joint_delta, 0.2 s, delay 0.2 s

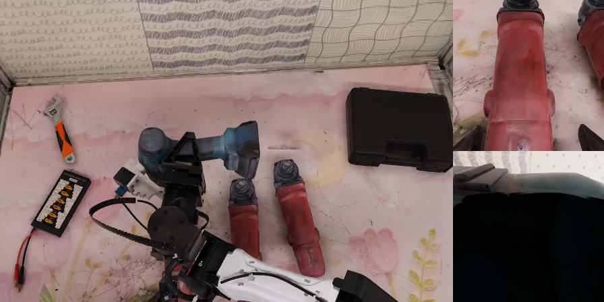R joints 62 131 99 37 70 -95, 403 120 252, 99 -14 2, -2 2 100, 61. L joints -71 77 16 -1 -52 -62, 192 143 38, 83 -2 -56, 3 -100 9, 88. Camera 59 60 899, 46 0 -89, 0 -100 0

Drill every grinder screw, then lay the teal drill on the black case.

R495428485513497488461 L473387549314466448501
